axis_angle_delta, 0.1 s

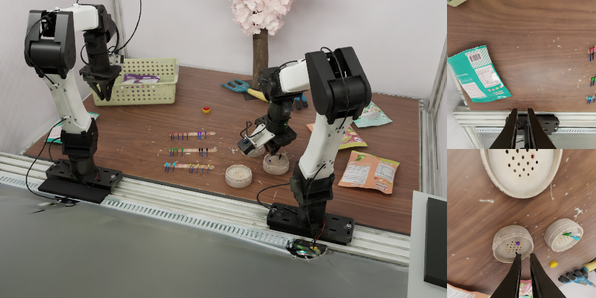R 204 -158 61, 22 15 -96, 56 79 25, 15. L 212 343 141, 4 0 -100, -1 -100 0, 15. Camera -916 -390 828, 79 26 -56, 31 -95 0

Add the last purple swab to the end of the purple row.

right position: 0.2 -0.1 -0.4; rotation: -0.88 0.25 -0.40 1.0; gripper: 1.6
left position: 0.0 0.0 0.0; rotation: -0.35 0.07 0.93 0.1; gripper: 1.6
